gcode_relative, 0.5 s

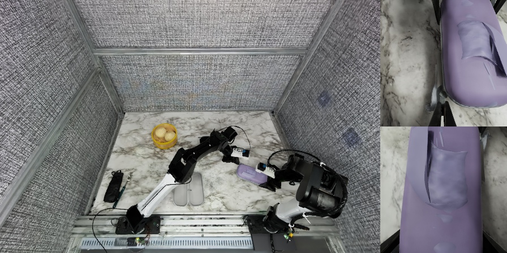R 216 -328 37, 21 51 -83, 93 -37 1, 83. L 311 -209 38, -29 -63 -72, -91 42 -1, 4. Camera -125 60 905, 63 0 -77, 0 -100 -1

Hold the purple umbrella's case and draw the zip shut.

T1 G91 G1 X-1.0 Y-0.3 Z-11.3 A0.0 B0.0 C0.1 S72.2
T2 G91 G1 X-12.0 Y9.2 Z-11.9 A-0.3 B0.4 C-0.2 S0.0
